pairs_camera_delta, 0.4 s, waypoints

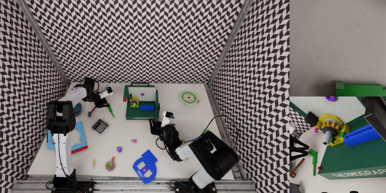R 44 142 862, -49 -50 71, 69 27 67, 20. L -268 48 1029, 45 35 82, 49 67 -56, 33. Camera 870, 0 -64 -77

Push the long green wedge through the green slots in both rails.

R: position x=+0 y=+0 z=-1 rotation rx=+0.4 ry=+0.2 rz=+0.0 grip=+1 | L: position x=+4 y=+10 z=+12 rotation rx=-1.2 ry=-1.1 rz=+0.8 grip=+1
